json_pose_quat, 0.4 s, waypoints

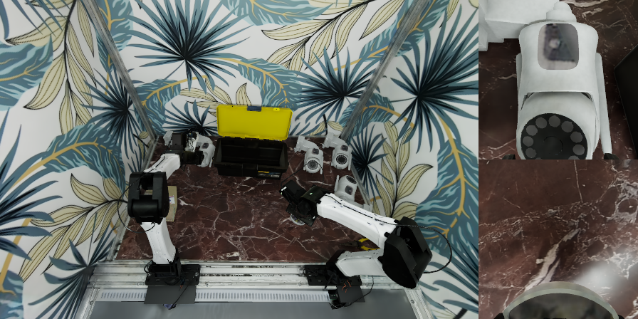R 215 -205 88, 28 -20 -94, -58 -81 0, 62. L 508 267 104, 62 -24 -74, -25 -96 11, 54. Camera -125 58 884, 62 0 -79, 0 -100 0
{"right": {"position": [0.215, -0.205, 0.088], "rotation": [0.053, 0.938, -0.300, 0.164], "gripper": 0.062}, "left": {"position": [0.508, 0.267, 0.104], "rotation": [0.095, 0.929, -0.097, 0.345], "gripper": 0.054}}

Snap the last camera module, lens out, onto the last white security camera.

{"right": {"rotation": [0.054, 0.938, -0.299, 0.164], "gripper": 0.050}, "left": {"position": [0.522, 0.263, 0.098], "rotation": [0.093, 0.929, -0.098, 0.345], "gripper": 0.000}}
